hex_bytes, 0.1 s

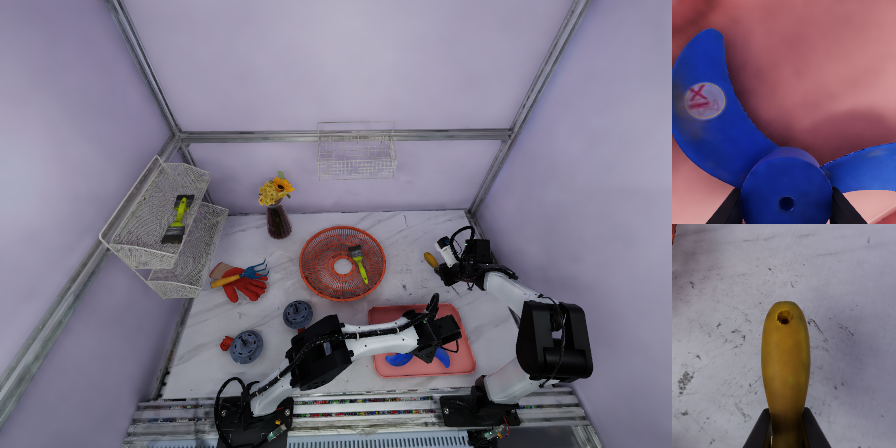R 361 827 513, -27 78 56, 90 1 43, 20. L 241 864 276, 20 95 25, 84 -4 -54, 51. Camera 906, 0 75 66, 100 0 0

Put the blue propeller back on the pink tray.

800800800800800800FFF80080080080B7FE800E64
